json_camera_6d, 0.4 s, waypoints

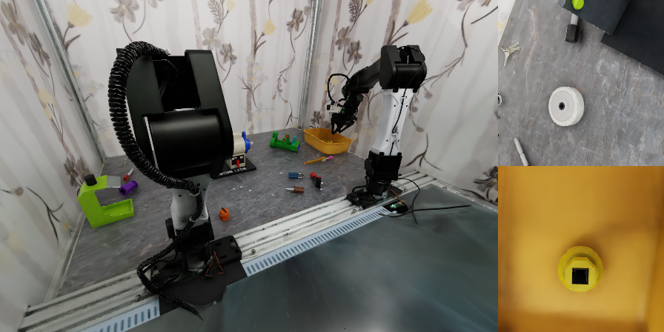R 434 -172 992, -12 68 72, 93 -19 33, 38. L -228 -85 640, -14 27 95, 68 72 -10, 23. Camera 430, 0 -88 -48
{"right": {"position": [0.434, -0.172, 0.992], "rotation": [-0.361, -0.708, 0.607, 0.925, -0.190, 0.328], "gripper": 0.038}, "left": {"position": [-0.228, -0.085, 0.640], "rotation": [0.718, -0.637, 0.282, 0.682, 0.724, -0.103], "gripper": 0.023}}

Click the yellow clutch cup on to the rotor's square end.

{"right": {"position": [0.442, -0.159, 0.988], "rotation": [-0.345, -0.667, 0.660, 0.933, -0.168, 0.318], "gripper": 0.038}, "left": {"position": [-0.228, -0.084, 0.640], "rotation": [0.718, -0.637, 0.281, 0.683, 0.723, -0.103], "gripper": 0.022}}
